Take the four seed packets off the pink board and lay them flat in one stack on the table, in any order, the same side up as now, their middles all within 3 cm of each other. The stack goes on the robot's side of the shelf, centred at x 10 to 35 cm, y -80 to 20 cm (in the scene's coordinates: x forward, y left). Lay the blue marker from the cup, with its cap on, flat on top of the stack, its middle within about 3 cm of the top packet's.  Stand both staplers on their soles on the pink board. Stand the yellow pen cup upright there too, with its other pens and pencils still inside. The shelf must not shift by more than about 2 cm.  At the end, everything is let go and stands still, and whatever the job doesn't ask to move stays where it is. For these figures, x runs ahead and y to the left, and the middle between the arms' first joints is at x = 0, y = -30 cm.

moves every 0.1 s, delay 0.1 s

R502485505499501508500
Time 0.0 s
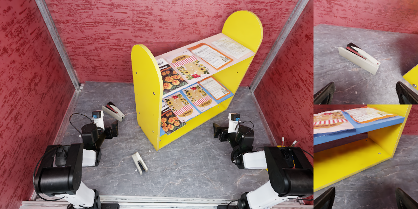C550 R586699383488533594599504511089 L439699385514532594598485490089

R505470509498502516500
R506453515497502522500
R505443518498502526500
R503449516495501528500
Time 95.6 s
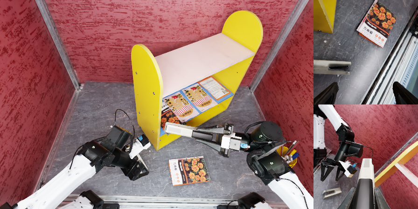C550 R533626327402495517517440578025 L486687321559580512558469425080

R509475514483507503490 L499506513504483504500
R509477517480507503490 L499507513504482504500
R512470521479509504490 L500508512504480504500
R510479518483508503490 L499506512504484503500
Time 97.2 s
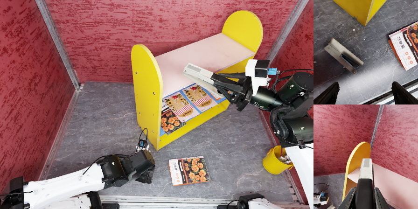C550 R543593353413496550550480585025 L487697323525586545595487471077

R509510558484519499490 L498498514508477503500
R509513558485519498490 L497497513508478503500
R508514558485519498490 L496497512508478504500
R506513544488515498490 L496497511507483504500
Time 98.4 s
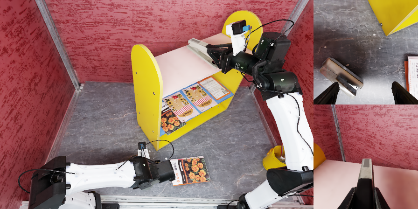C550 R547594394438514577577497563025 L490701326494584554598496518077

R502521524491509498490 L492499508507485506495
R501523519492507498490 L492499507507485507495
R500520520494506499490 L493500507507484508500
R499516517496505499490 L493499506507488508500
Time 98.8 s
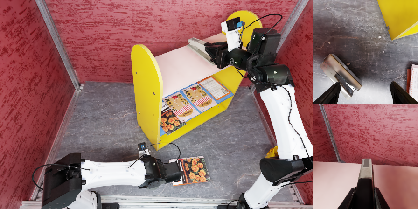C550 R547598399442520579581500559025 L490703327484583554595497532072

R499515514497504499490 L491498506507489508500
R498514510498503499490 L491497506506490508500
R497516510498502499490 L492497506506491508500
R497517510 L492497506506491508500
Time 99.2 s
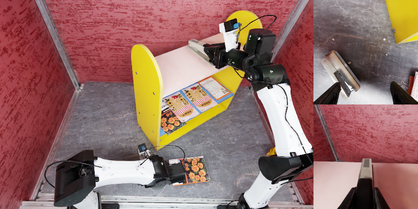C550 R547602401444523580582501557025 L490703327477581553591498542072

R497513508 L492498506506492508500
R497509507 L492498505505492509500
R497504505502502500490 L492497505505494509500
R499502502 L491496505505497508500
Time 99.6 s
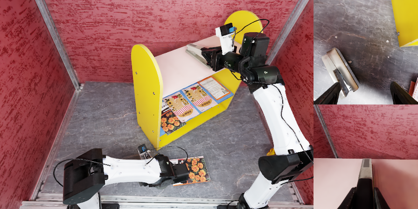C550 R546606404444523580582501557025 L490704327471581552587499550072

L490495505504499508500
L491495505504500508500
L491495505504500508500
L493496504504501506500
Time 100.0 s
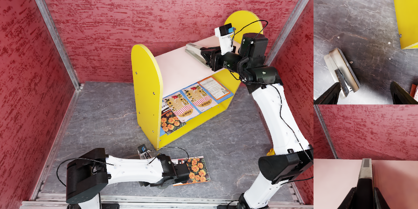C550 R546606404444523580582501557025 L489704328468579553586501551072

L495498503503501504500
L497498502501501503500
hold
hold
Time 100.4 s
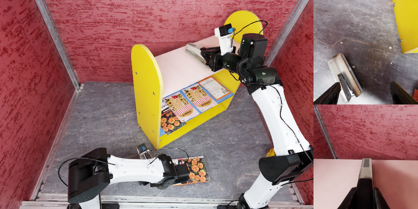C550 R546606404445523581583500556025 L487703328465576555586503551072

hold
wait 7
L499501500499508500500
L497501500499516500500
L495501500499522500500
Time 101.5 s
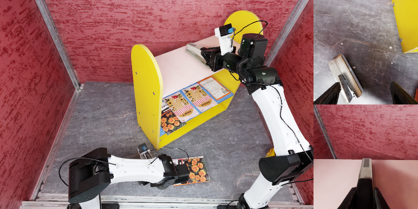C550 R546606404446523581583500556025 L487704328467576555589506546072

L495498502499525499500
L499497504499527498500
L500498505500528499500
L500499504500529499500
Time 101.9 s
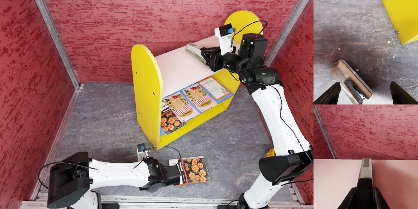C550 R546606404446523581583500556025 L484703328481578559597507522072

L500500504499529499500
L501500504499529499500
L503501503498529499500
L503502502497530499500
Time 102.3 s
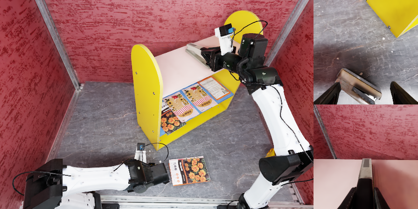C550 R546606404446523581583500556025 L481703328495579561599510495072

L504502501497530498500
L505501500497531498500
L507501499497532497500
L507501499498532497500
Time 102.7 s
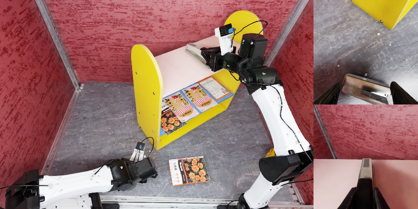C550 R546606404446523581583500556025 L478703329509581557595511470072

L508501498498533497500
L509501498498533497500
L510499498498534496500
L510499497498534496500
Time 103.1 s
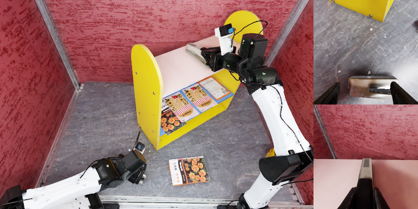C550 R546606404446523581583500556025 L475704329521585549584511446072

L510498497499535495500
L511498496499536495500
L509499495499536495500
L510498494499536495500
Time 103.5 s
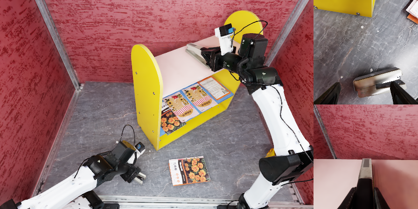C550 R546606404446523581583500556025 L473704330532587538567508426072

L510497493500536495500
L510493495500536494500
L510489498501536492500
L510486500502535492500
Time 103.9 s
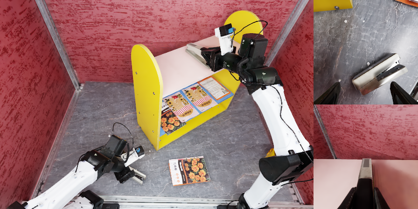C550 R546606404446523581583500556025 L471706328539589522543503410072

L510488498502535492500
L509489497502535492500
L507489497502534492500
L506490498502534492500
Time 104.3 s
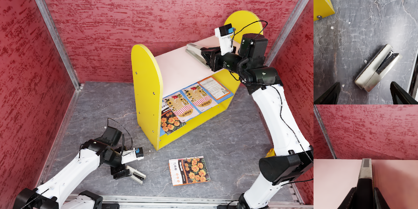C550 R546606404446523581583500556025 L470706328544590506515499401072

L506490497501533492500
L505491497501533492500
L503491496500532492500
L502491496500531492500
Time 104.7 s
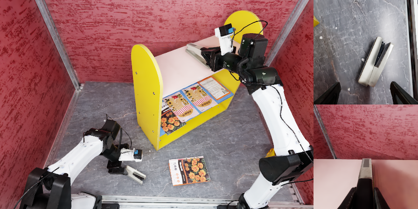C550 R546606404446523581583500556025 L468705329544589490485497401072

L502492495499530492500
L501492495499529493500
L500493494499529493500
L501493495499520494500
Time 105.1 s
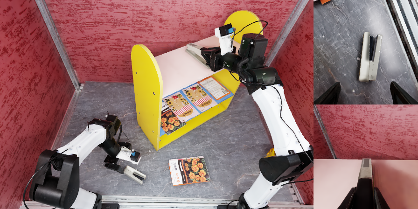C550 R546606404446523581583500556025 L467704329540588476457495410072

L501495495499512495500
L502495495500505495500
L503496496500502496500
L503496498500500496500
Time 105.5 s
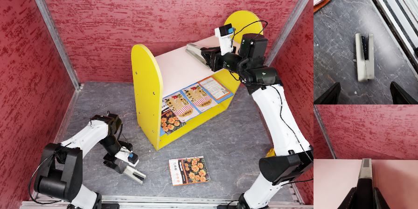C550 R546606404446523581583500556025 L467704328539588471447495415072

L503496498499499496500
L503496498499499496500
L504497499500499497500
L505497499500499497500
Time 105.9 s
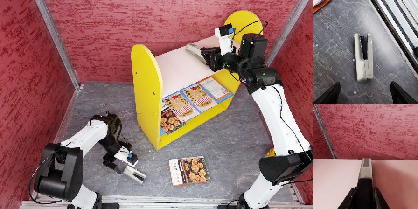C550 R546606404446523581583500556025 L466703328540587471447495415072

L504498499
L503498499
L502499500
hold
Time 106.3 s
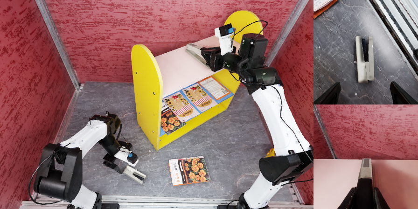C550 R546606404446523581583500556025 L467703328542586471447497415072

hold
hold
R500500500500500500532 L502514497
R500500500500500500532 L505528495500498500500
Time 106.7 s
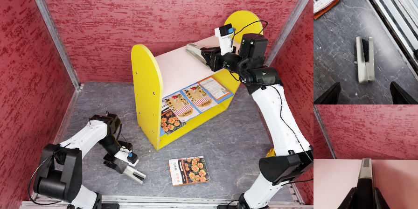C550 R546606404446523581583500555029 L467703328542586471448497415072

R507497488500500500526 L506536494
R515494477 L508536499
R522493468 L509533505503499500500
R525491465 L508533506
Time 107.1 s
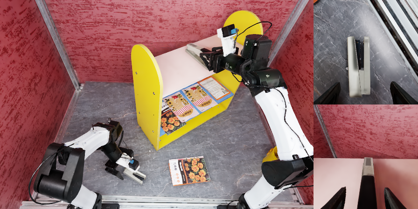C550 R549602397446521582583500555055 L469713324542586470449495414072

R525495467 L506524506
R522501470497498499500 L504515506
R513510483495498499500 L503508506
R506515494494498499500 L502506503500499500460
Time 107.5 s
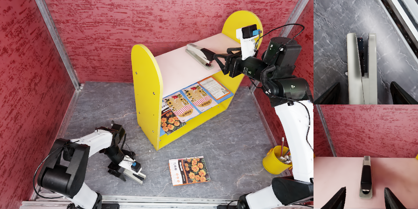C550 R557596385447518583584498554055 L470717325542586472449497414072

R500517503494498499500 L501506500499500500460
R499519507494498499500 L500505499499500500460
R500517508495499499500 L499504499499500500464
R500516508495499499500 L499504499500500501465
